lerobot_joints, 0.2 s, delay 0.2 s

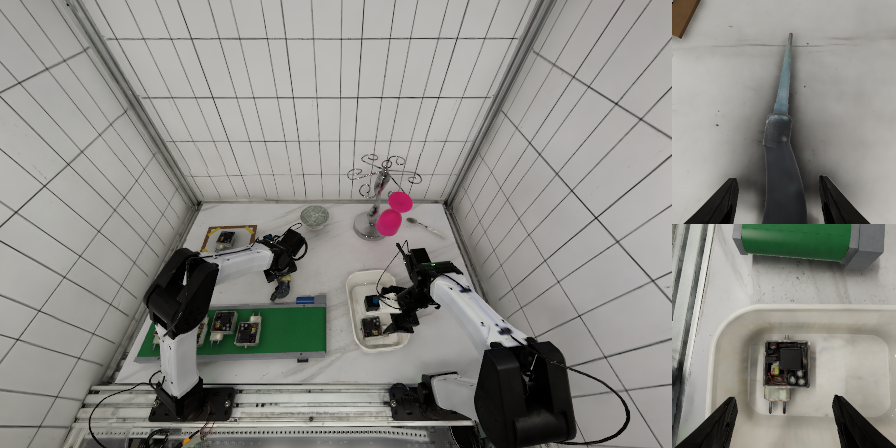R joints 6 77 49 -63 -30 -90, 191 -198 102, -7 50 -86, 99 12 -2, 73. L joints -32 119 77 -36 -23 -57, 391 141 20, 37 23 -90, 47 -88 -3, 56. Camera -54 -65 800, 65 0 -76, 0 -100 0
{"right_j1.pos": 6.5, "right_j2.pos": 77.1, "right_j3.pos": 48.6, "right_j4.pos": -62.7, "right_j5.pos": -30.2, "right_j6.pos": -90.1, "right_grip.pos": 78, "left_j1.pos": -31.8, "left_j2.pos": 118.6, "left_j3.pos": 76.9, "left_j4.pos": -36.4, "left_j5.pos": -23.1, "left_j6.pos": -57.1, "left_grip.pos": 60}

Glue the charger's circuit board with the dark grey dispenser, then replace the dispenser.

{"right_j1.pos": 6.5, "right_j2.pos": 77.1, "right_j3.pos": 48.6, "right_j4.pos": -62.7, "right_j5.pos": -30.2, "right_j6.pos": -90.1, "right_grip.pos": 77, "left_j1.pos": -31.2, "left_j2.pos": 119.0, "left_j3.pos": 75.9, "left_j4.pos": -33.2, "left_j5.pos": -22.8, "left_j6.pos": -56.1, "left_grip.pos": 58}
